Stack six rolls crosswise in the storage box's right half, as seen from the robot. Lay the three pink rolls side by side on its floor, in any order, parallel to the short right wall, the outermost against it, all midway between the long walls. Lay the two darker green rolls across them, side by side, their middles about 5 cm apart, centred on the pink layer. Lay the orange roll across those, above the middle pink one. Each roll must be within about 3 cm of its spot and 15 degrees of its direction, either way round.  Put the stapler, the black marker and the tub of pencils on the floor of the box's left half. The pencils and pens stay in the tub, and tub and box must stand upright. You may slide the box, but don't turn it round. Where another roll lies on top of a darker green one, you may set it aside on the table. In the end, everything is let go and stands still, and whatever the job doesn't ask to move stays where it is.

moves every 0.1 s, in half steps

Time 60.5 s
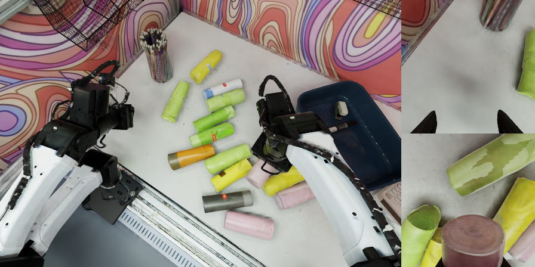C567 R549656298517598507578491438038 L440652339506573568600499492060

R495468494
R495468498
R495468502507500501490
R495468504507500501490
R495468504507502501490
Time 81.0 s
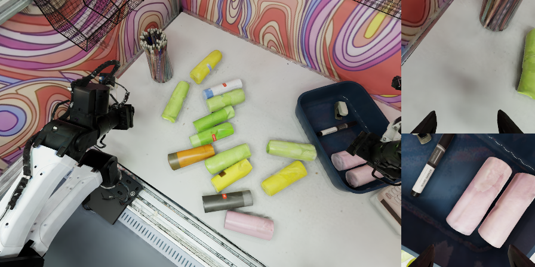C567 R611651296520595525579499439075 L440652339506573568600499492060

R387470474511390495500
R385472468511390495500
R381474463511392495500
R378480458510392498500
R372482450508392499500
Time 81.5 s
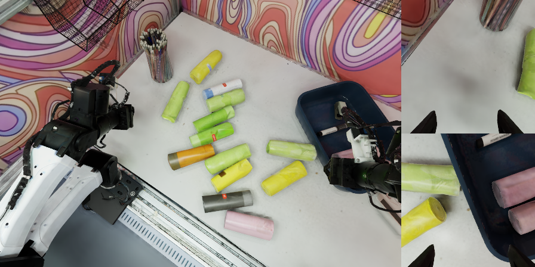C567 R591649287503594533600498497075 L440652339506573568600499492060

R370486440507392501500
R366488430505394502500
R367488423503394503500
R368490414504394505500
R369492407502396505500
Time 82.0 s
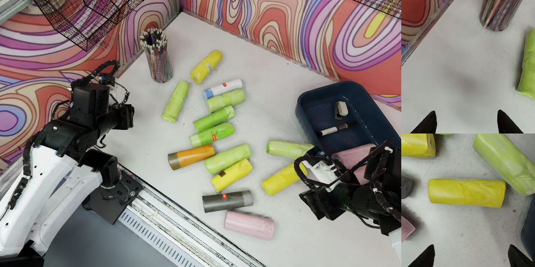C567 R569648274484594529583497556075 L440652339506573568600499492060

R371494398501398506500
R373494392501400506500
R383500399501408506500
R390506406501418508500
R409524433501440508500
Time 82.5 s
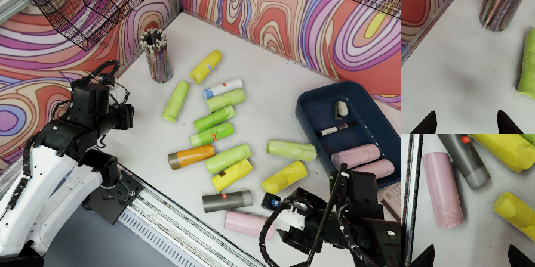C567 R548648258472595517539495592075 L440652339506573568600499492060

R424538457501458508500
R448542471500476509500
R462536480498486510500
R477520488500494509500
R479508492501496508500
